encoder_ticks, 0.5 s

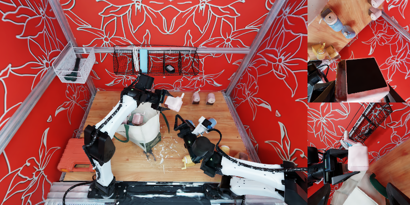R joints 63 63 32 34 50 48, 259 -75 295, 97 23 4, 18 -61 -77, 87. L joints -26 105 105 -44 42 -99, 368 -18 301, 16 -85 -51, 73 -24 64, 67. Camera -135 67 880, 65 0 -76, 0 -100 0
2764,2762,2416,2435,2621,2591,87,1750,3237,3240,1550,2531,921,67

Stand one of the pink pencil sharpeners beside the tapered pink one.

2762,2764,2413,2452,2625,2586,87,1748,3252,3244,1564,2586,888,26
